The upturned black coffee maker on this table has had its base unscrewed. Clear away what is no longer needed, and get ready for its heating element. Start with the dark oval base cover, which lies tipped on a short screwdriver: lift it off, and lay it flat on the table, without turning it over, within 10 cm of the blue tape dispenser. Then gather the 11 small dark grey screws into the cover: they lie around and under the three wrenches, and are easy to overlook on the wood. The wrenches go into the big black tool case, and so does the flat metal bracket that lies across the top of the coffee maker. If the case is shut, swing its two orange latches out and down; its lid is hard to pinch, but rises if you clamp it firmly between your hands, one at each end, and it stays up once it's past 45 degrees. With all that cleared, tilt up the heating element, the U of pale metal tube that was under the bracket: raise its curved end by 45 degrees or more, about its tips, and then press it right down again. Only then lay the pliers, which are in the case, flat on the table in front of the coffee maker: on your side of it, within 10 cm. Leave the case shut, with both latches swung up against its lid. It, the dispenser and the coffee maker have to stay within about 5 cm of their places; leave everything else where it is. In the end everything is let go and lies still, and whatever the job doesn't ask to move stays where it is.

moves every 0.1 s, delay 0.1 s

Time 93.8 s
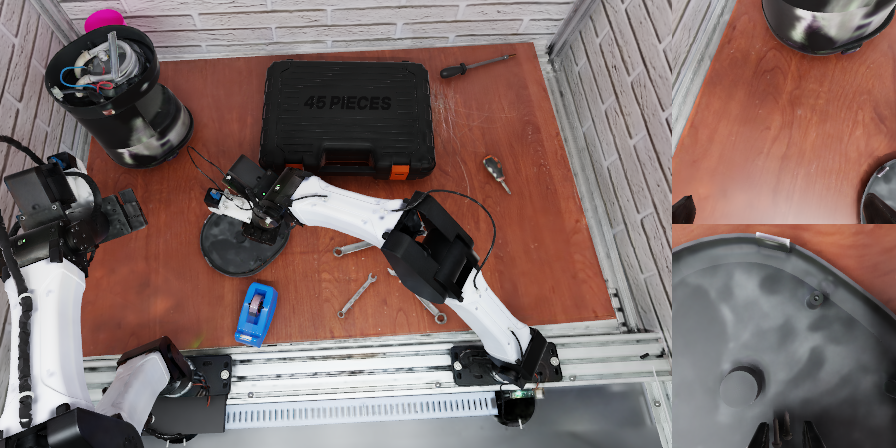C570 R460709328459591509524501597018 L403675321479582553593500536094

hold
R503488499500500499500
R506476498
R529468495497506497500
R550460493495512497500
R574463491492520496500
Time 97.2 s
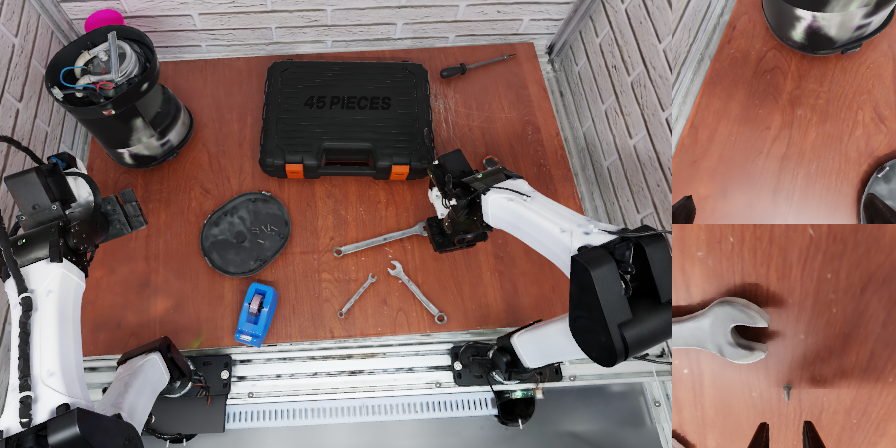C570 R558706318500600499598500520018 L403675321479582553593500536094

hold
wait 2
R499505504501501500500
R500510508
R500514508
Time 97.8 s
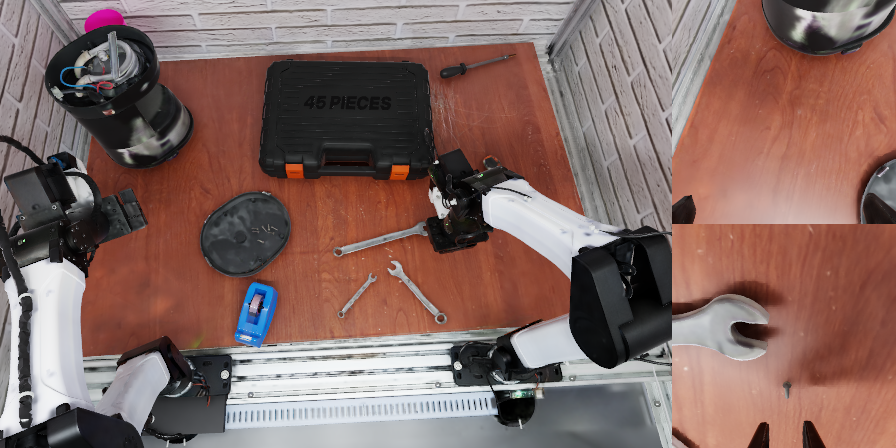C570 R558706318500600499598500520018 L403675321479582553593500536094

R500517507
R501518504
R501516503
R500513504
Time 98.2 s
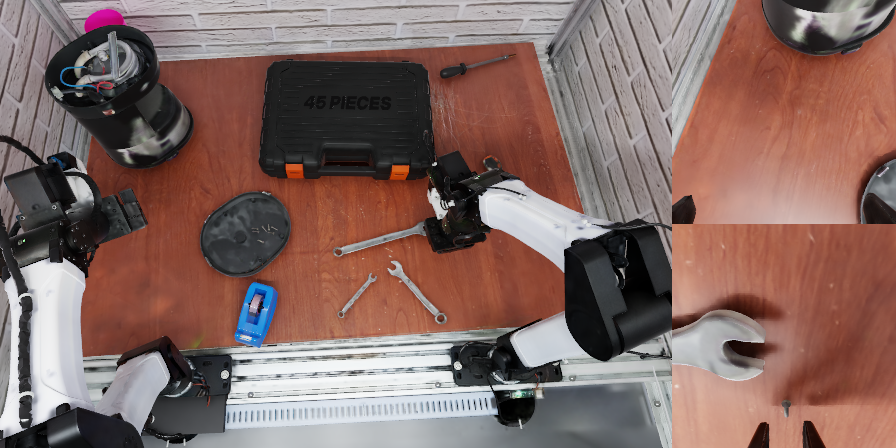C570 R558709318500600499598500520018 L403675321479582553593500536094

R500512504
R500511503
R501511501
R501509501
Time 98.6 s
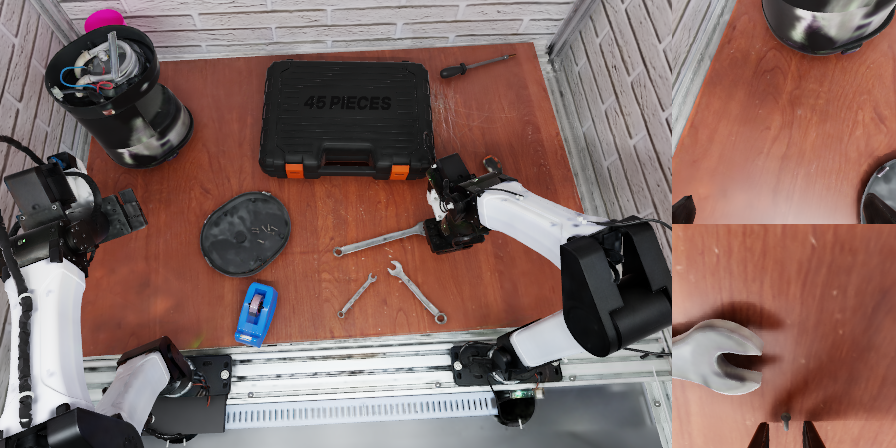C570 R558711319500600500598500520018 L403675321479582553593500536094

R501508502
R500507502
R501507502
R501507501
